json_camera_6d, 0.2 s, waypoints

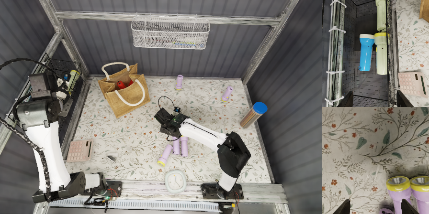R 54 125 946, -1 18 98, 96 29 -4, 61. L -412 -20 670, -48 -10 87, 81 34 48, 53. Camera 968, 0 -53 -85
{"right": {"position": [0.054, 0.125, 0.946], "rotation": [0.291, -0.941, 0.172, 0.957, 0.289, -0.039], "gripper": 0.061}, "left": {"position": [-0.412, -0.020, 0.670], "rotation": [0.348, -0.934, 0.081, 0.807, 0.343, 0.481], "gripper": 0.053}}

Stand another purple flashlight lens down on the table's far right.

{"right": {"position": [0.050, 0.164, 0.919], "rotation": [0.360, -0.874, 0.327, 0.933, 0.336, -0.127], "gripper": 0.062}, "left": {"position": [-0.412, -0.020, 0.670], "rotation": [0.347, -0.934, 0.082, 0.807, 0.342, 0.481], "gripper": 0.053}}
